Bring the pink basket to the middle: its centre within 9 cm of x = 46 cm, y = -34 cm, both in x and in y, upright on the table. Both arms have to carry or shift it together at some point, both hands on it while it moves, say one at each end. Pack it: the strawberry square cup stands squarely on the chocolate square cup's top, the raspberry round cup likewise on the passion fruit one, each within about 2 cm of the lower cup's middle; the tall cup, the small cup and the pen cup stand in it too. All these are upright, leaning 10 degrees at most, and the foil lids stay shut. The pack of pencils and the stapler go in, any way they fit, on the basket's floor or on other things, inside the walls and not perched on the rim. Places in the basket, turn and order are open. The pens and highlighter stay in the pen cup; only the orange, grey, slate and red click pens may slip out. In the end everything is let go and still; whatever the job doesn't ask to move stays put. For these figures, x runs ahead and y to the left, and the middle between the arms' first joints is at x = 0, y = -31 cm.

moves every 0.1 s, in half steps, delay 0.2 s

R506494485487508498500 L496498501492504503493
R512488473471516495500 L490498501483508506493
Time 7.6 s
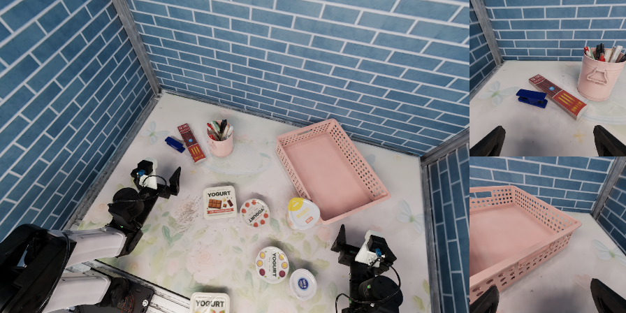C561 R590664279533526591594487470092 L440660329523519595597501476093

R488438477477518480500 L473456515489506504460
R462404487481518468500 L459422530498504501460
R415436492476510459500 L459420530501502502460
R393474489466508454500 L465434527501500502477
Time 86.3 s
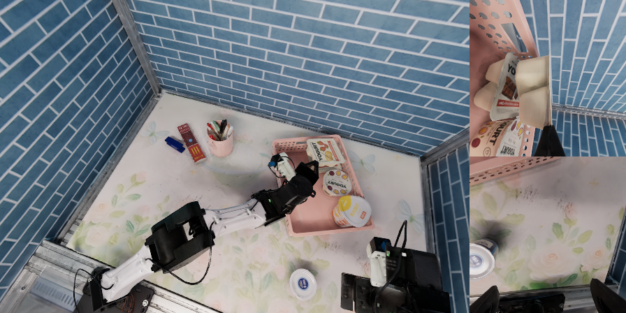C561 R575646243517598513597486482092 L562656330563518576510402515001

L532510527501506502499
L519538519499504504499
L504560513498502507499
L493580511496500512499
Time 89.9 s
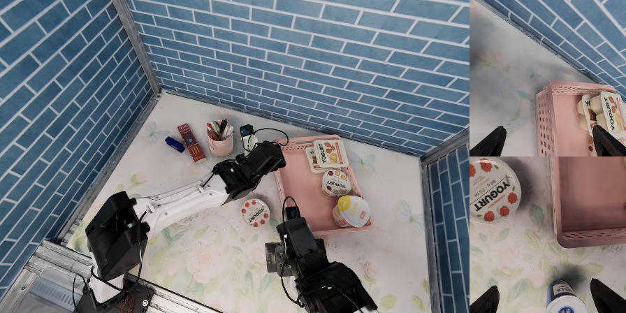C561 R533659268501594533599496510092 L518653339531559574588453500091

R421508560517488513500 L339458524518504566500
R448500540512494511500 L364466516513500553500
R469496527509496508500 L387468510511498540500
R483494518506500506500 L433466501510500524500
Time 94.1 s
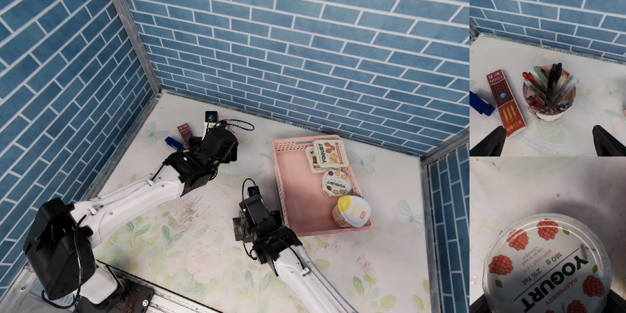C561 R514678290490591540598502519092 L481647346503559581600499497091

R502502506
R501502502
R502502499500500500460
R502502499500500500460
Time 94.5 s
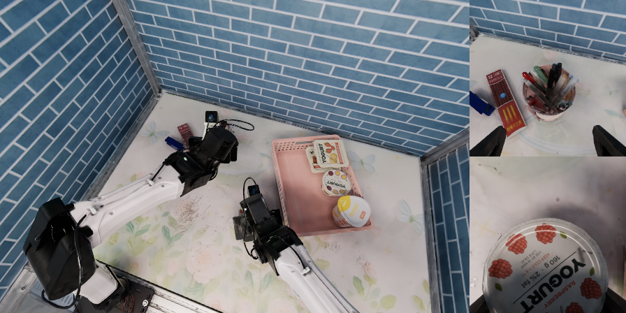C561 R514677291490591541598502520092 L481647346503559581600499496091

R502502499499500498460
R502500499499502498460
R502500499500502500460
R502500499500502500460
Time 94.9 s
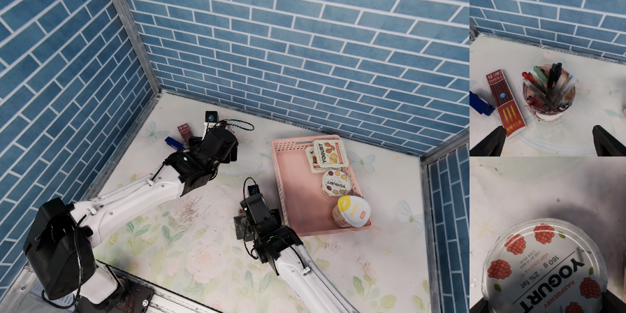C561 R514677291490591541598502520086 L481647346503559581600499496091

R513484487492502496490
R523466475487502494490
R544428481485506492490
R558390489490510495490
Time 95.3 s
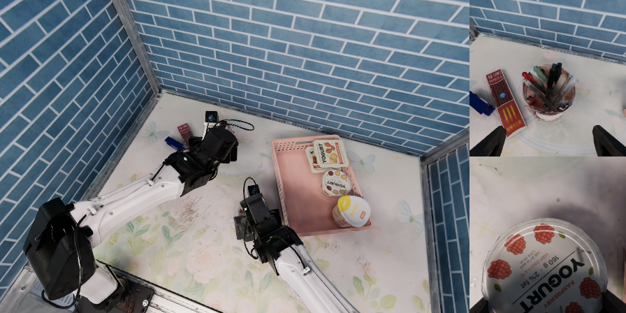C561 R514677290490591540598502520086 L481647346503559581600499496091

R567350505497512499490
R569326511503512501490
R574324513503510501490
R578334512503508501490
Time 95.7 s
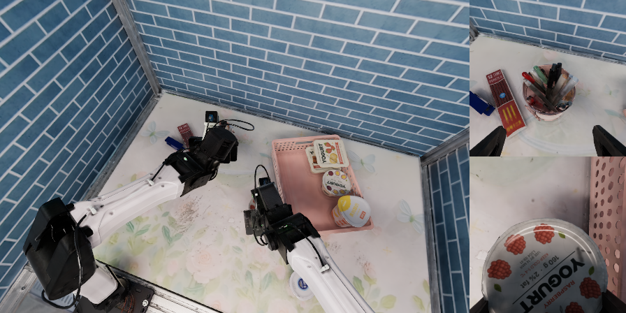C561 R523665292495594535599500514086 L481647346503559581600499496091

R595358521503508501490
R609380531504508501490
R626432543503510501490
R636478548500512500490
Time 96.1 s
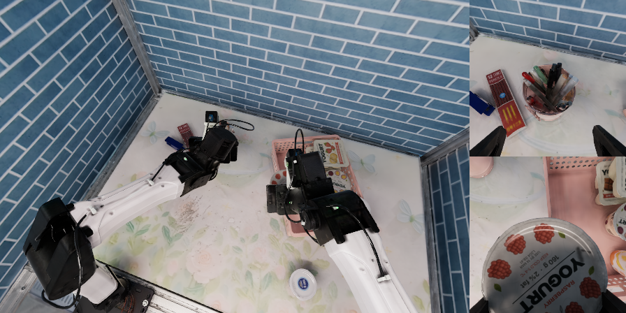C561 R537638300496591542600502505086 L481647346503559581600499496091

R635522544497512499490
R630540548500510500490
R616546546503508501490
R609546548507508502490
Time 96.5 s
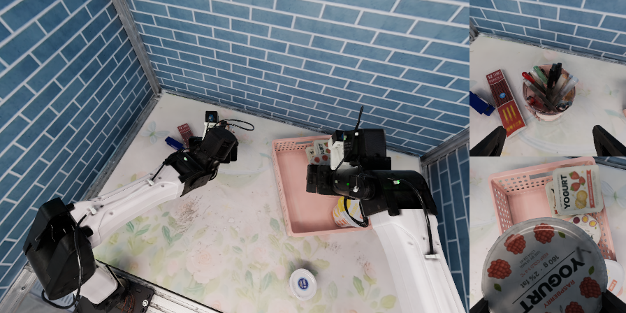C561 R562636309503591541600500493086 L481647346503559581600499496091

R583536542509506501490
R561528537509504501490
R528508527509500501490
R504494520509498501490
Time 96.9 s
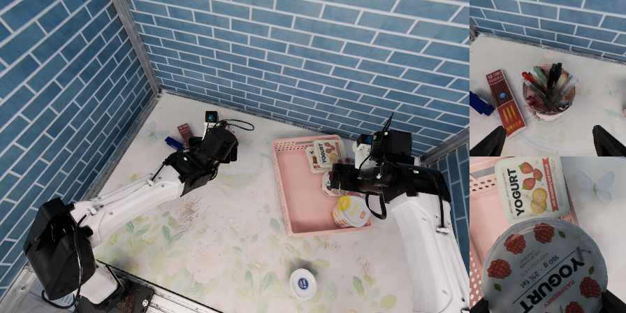C561 R581648313506592538599500484086 L481647346503559581600499496091

R492482515511496501490
R492480513511496501490
R491480511509496501490
R491482509507496502490
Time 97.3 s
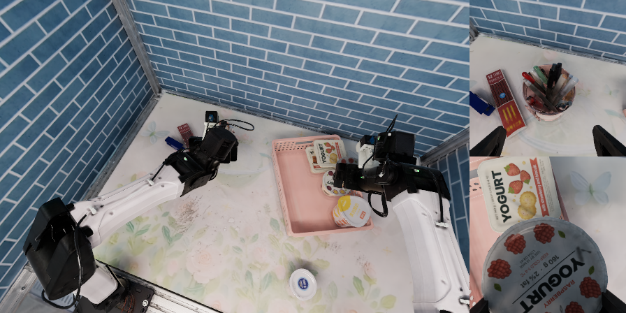C561 R584650315506592538599500483086 L481647346503559581600499496091

R492482507506496500490
R496482506506498500490
R499484504
R501486502
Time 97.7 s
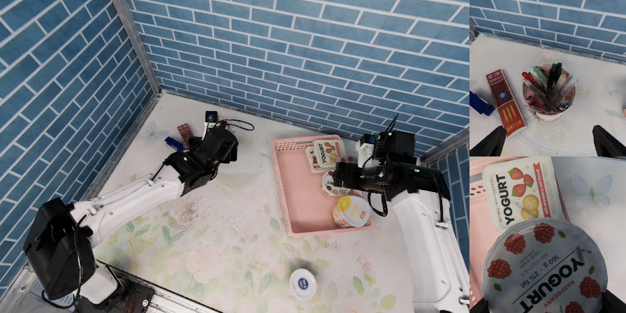C561 R584650316505592539599501484086 L481647346503559581600499496091

R500486500
R500488500
R499488498
R499488498
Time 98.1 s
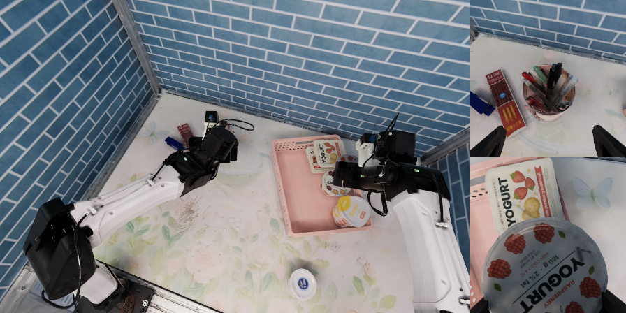C561 R584650316505591540599502485086 L481647346503559581600499496091

R499490498
R501494497
hold
hold
R500504500
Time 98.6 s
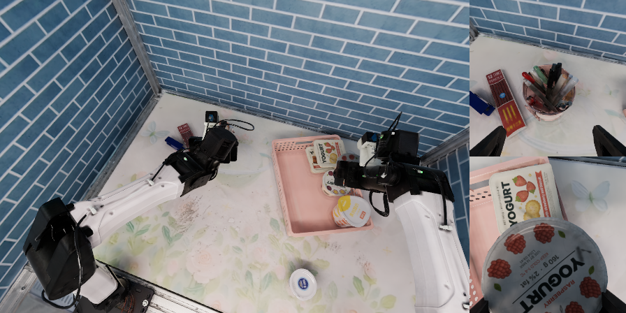C561 R584648316505591542599501485086 L481647346503559581600499496091

R500504500
R500504500
R500504500
R500504500
R500504500
R500504500
R503518501502500499490 L504522518501502497500
R506532504504500499490 L510546537503504497500
R505544503 L509568546
R503542503 L500582551499502503500
R503534508506498498490 L494572546
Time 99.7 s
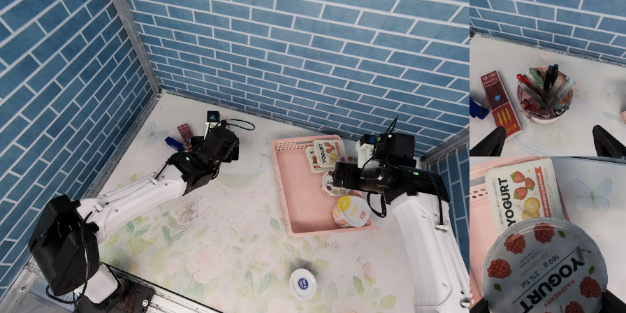C561 R584652316505591541599501485086 L483650348505558581600497496091

R503528509508498497490 L496556546499502504500
R502528506506500498490 L499526547
R500532500502500499490 L500504551504500499500
R500520500 L500490538
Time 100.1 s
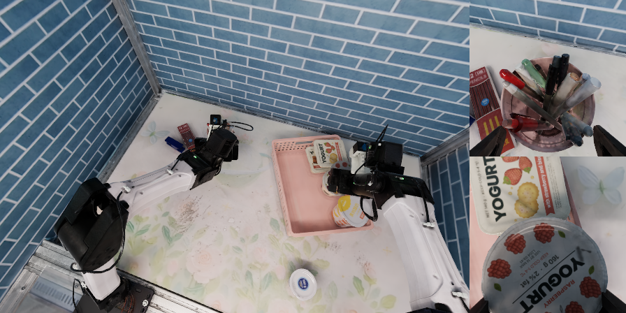C561 R584660315505591540599501485086 L482663355503561579600500496091

R501506502 L499490523
L499498509
R501504497 L498498507
R501504496 L498498507
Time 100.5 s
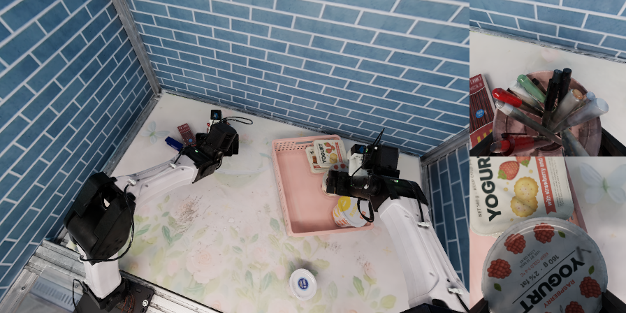C561 R584662316505591541599501485086 L483663360504560580600498497091

R501506496 L498500507
R501504496500500500514 L498500507
R501502496500500500508 L497500505
R501502496498500501507 L499498504500500500460
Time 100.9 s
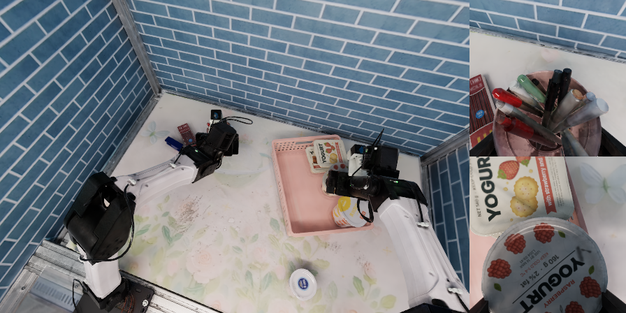C561 R584663316505591542599501485086 L483663360504560580600498496091

L499496503500500500460
L499496503500500500460
L498496501500500500460
L497496499500500500460
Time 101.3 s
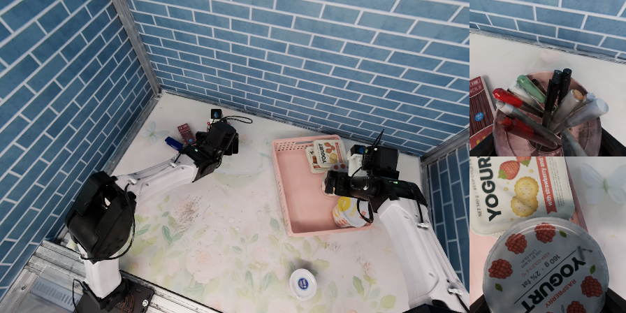C561 R584663316505591542599501485092 L483663361504559580600499496090

L497496499
hold
hold
hold
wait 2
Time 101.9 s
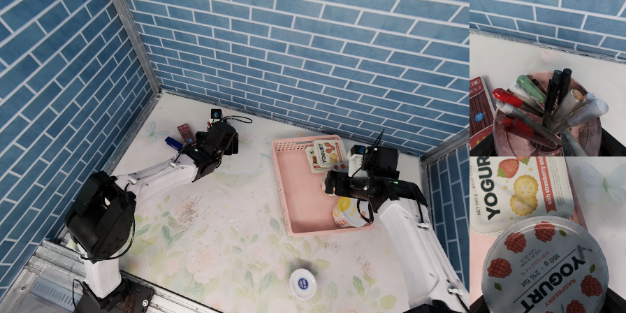C561 R584663315505591541599501485092 L483663361504560580600499496090

hold
hold
hold
hold
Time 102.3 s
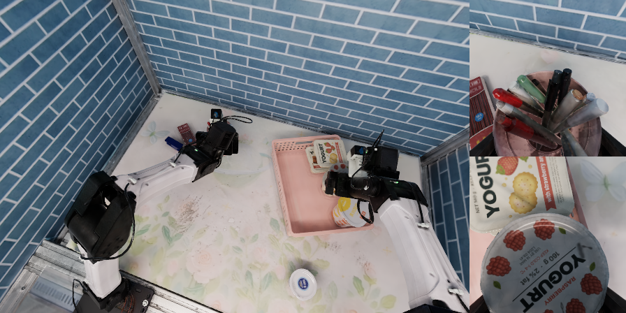C561 R584663315505591541599501485092 L483663361504560580600499496090

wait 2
R497492484 L505482490497508503490
R493484466496500501500 L511466482494516506490
R494470458494506502500 L521432468492530507490
R497466453492510503500 L532398456491542505490
R496470451489526506500 L542360450496550501490
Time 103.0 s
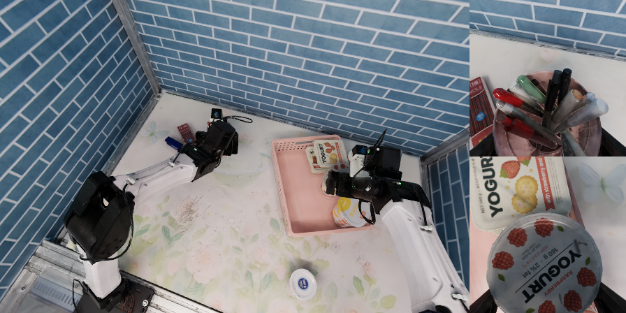C561 R583660314505591542599501485092 L483662360506562578600501492090

R496470451488540508500 L551328451503554495490
R488482445483556512500 L560312451506558492490
R480490441482566515500 L565318447506560492490
R474500435480574517496 L578330443508564491490
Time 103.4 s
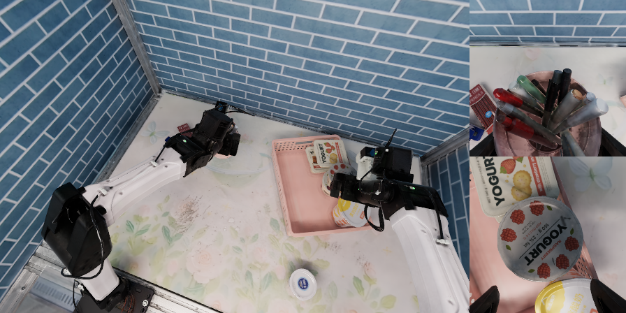C561 R583653308507592539597503475092 L486647353520567571596503471090

R471506432481576519500 L592344440509568489490
R474506433484580520476 L617390440508566491490
R476506434484582522478 L647432441508566491490
R474512435486582521467 L669500457504556494490
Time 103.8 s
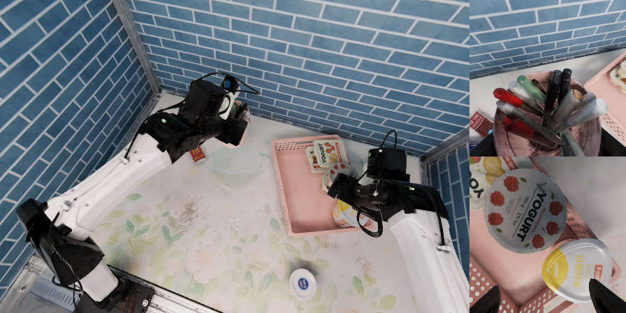C561 R579652300509595529583509446083 L495621348542563566584500446090

R474522433485582524477 L674552472499548498490
R474532433487580523480 L660586487497532499490
R473536437487578525491 L648586495499522498490
R474542439489572525495 L633568496504514492490
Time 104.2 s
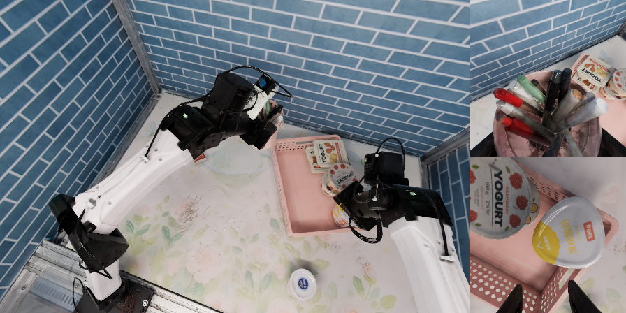C561 R576651292508597523556515419043 L518620343558561554568500427090

R475544443491566524500 L630548499509510489490
R479542450491552518500 L609522499511506484490
R483536461494540513500 L594502505513504481490
R488526477496526508500 L565482506511502482490
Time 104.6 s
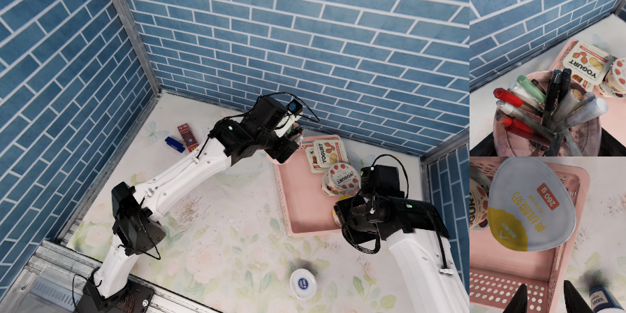C561 R573655283503599517525515404037 L535638342559567546562500421090

R491520484496516506500 L545468508511500482490
R495516491497508503500 L534464506510500484490
R495516491494506502500 L530466503510500484490
R495516491494504500500 L530468501508500485490
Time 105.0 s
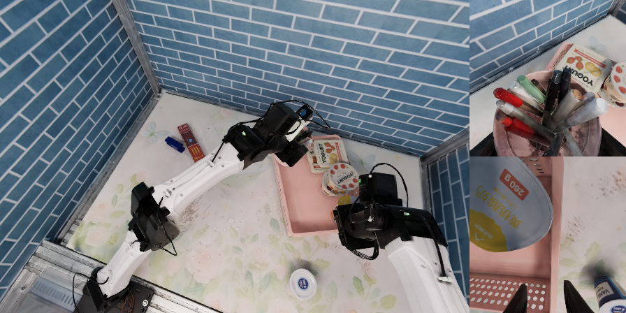C561 R572657280501599516513516402037 L542641342560565546561500420090

R496516489494504500500 L530472501508500485490
R498516488494502500500 L527476499506500487490
R499514490 L525480498505502490490
R501506496 L516488499504502494490
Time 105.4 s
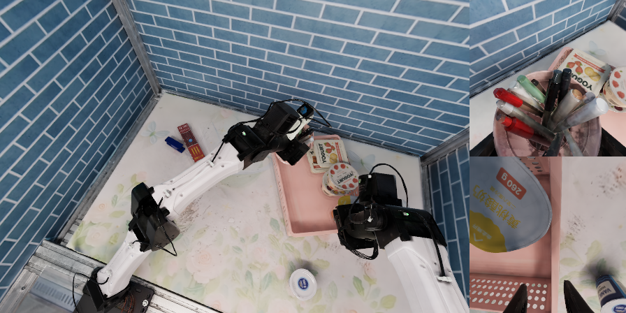C561 R571658280501599516511516402037 L543639343562563548561500421090

L507498502
L499506503
L496508501
L496508501
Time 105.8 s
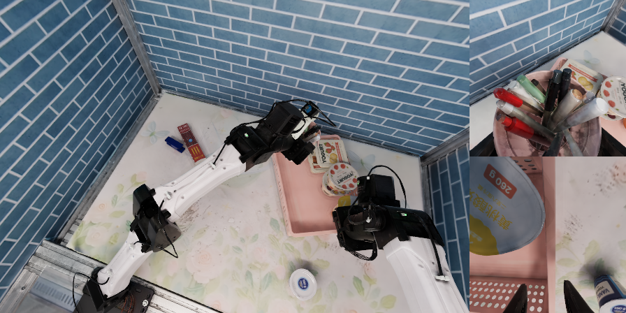C561 R571659279500599515510514402037 L546636343565559549561499420090

L496508501
L496508501
L498508501
L497506499
L497506499
L497504499
L499504498
L499504498
L497504499
L497504499
L499504498
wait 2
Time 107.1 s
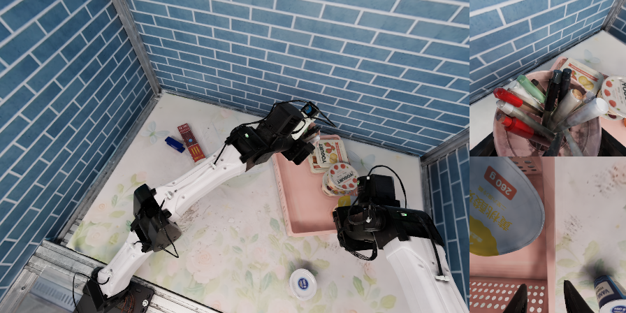C561 R571659279501599514510514402037 L546637343564559549561499420090

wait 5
L508514504504500494490
L517528507507500489490
L513558506506500492490
L508550504507500489490
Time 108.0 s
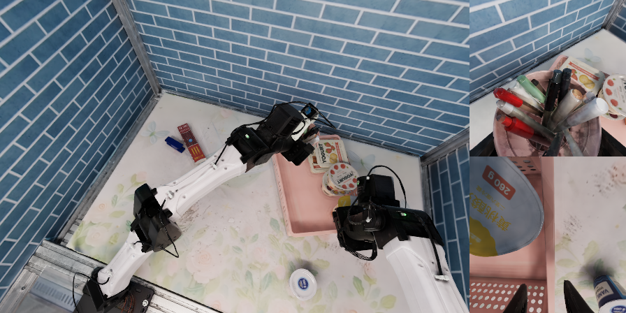C561 R571659279501599514510514402037 L546641343564560548561499420090

L510526505510500486490
L511508507511500484490
L513490508511500484490
L504510501508500491490
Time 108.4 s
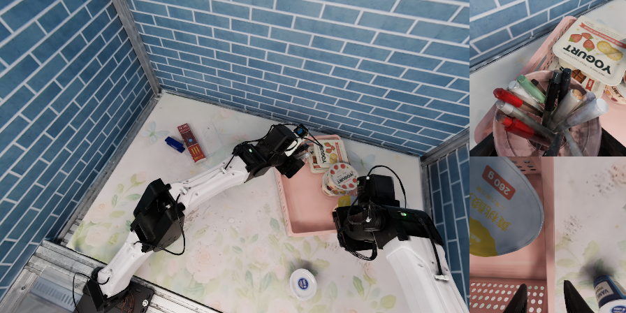C561 R571659279501599514510514401037 L545661342561564546561499420090

L499506496
L494504494
L491504491
L491504491
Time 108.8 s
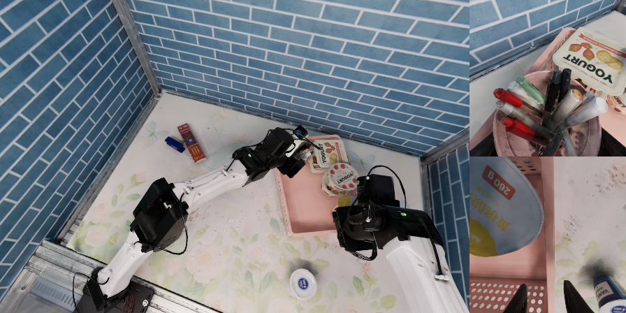C561 R571659279501599514510514401037 L547662344565558549561499420090

L491504491496500506490
L488504489496500506490
L489504491496500506490
L491504491496500506490
L491504492497500505514
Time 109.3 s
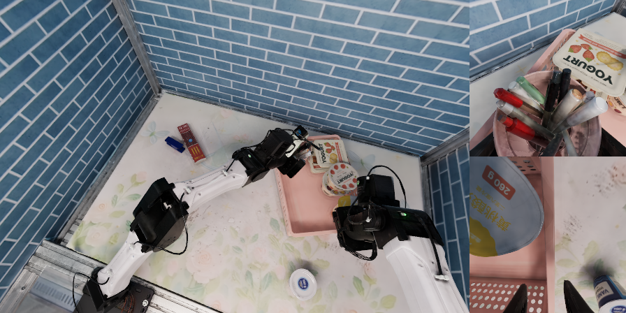C561 R571659279501599514510514401037 L547662344566557549561499420090

L494504494
L494504494
hold
L504490501
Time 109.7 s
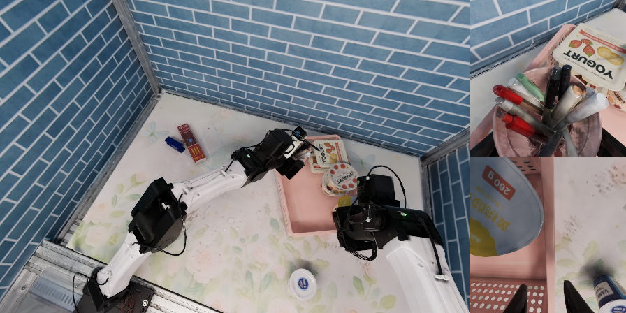C561 R571659279501599514510514401037 L546663342564560548561499420091

L508486504
L508482504504500494500
L506480504504500494500
L497468499503500495500
L489460491
L481452487
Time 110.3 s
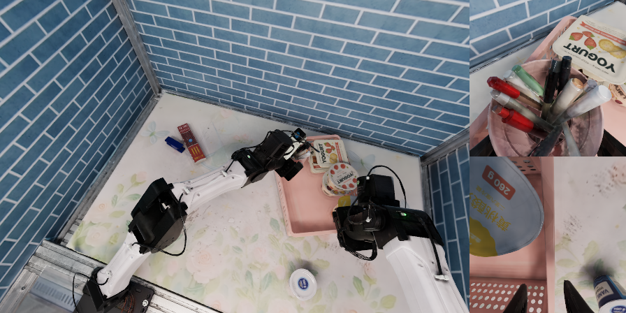C561 R571659279501599514510514401037 L545664342563561548561499420091

L478452484
L472462486497494499500
L465478489492488503500
L465498489484474503500
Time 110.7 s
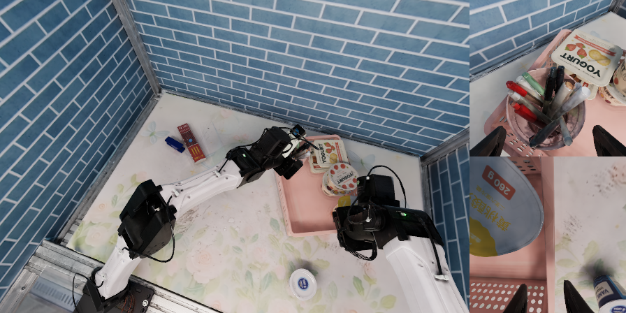C561 R571659279501599514510514401037 L543656340565559549561499420091

L466512488476462504500
L473526482469450502500
L475530477464442499500
L479524475464436493482
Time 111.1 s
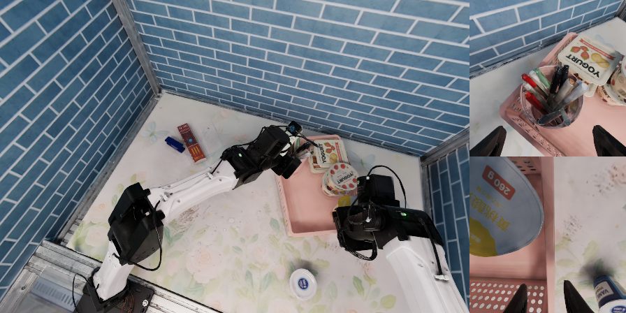C561 R571659279501599514510514401037 L538652338559562552569496427091

L480520479463430491482
L476532478463428489467
L473544477463426489476
L473566475461428490473
